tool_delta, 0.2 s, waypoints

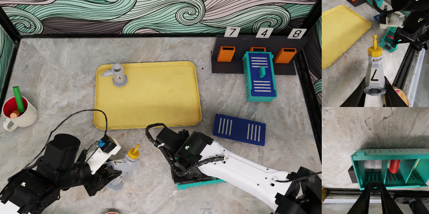R 87 833 166, 4 100 -3, 99 -4 15, 22. L -125 749 171, 66 70 28, 57 -22 -79, 36. Camera 901, 0 90 43, 100 0 0

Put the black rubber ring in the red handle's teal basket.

R505494514503502500478 L501500500499500501464
